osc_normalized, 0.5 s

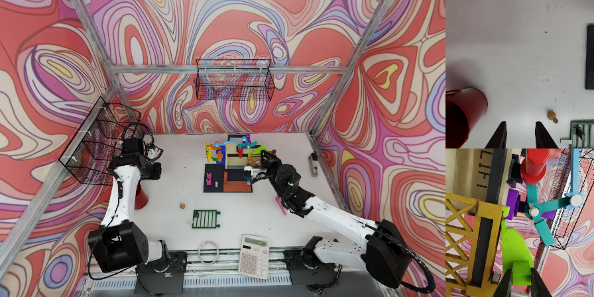R 353 -124 277, 97 22 -8, 3 22 97, 17. L 309 348 201, 40 -5 -91, -1 -100 5, 27. Camera -123 65 890, 64 -2 -77, -2 -100 1

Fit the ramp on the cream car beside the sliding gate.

[-0.010, 0.003, -0.014, 0.025, -0.054, 0.013, 0.68, 0.000, 0.000, 0.000, 0.000, 0.000, 0.000, 0.40]
